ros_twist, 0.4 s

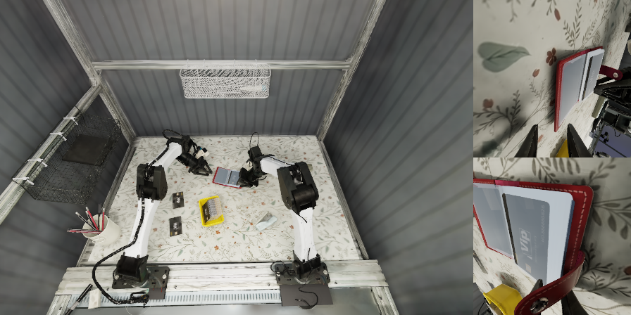R 400 -82 21, 5 55 -84, -15 -82 -55, 16. L 467 82 31, -19 -72 -66, -14 -65 75, 30. Camera -124 -59 886, 63 -1 -78, -2 -100 -1

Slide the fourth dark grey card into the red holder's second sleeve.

right_twist: {linear: {x: 0.000, y: 0.000, z: 0.000}, angular: {x: 0.00, y: 0.00, z: 0.00}}
right_gripper: {position: 0.016}
left_twist: {linear: {x: 0.005, y: 0.005, z: -0.001}, angular: {x: -0.01, y: 0.01, z: 0.00}}
left_gripper: {position: 0.030}
